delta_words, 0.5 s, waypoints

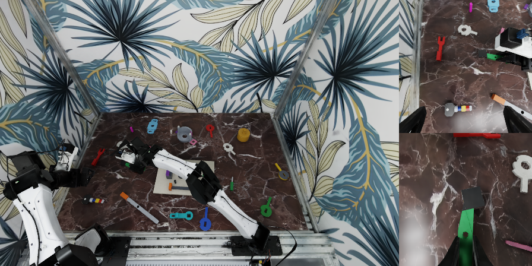R -319 840 452, -61 77 17, 20 -6 98, 16. L -453 673 332, 7 79 61, 100 -2 -8, 92. Camera 890, 1 79 62, 100 -1 0

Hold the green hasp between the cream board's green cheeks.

R right 83 up 49 near 45 tipaway 23 cw 15 tipright 16 close 16 L right 3 up 3 away 1 cw 1
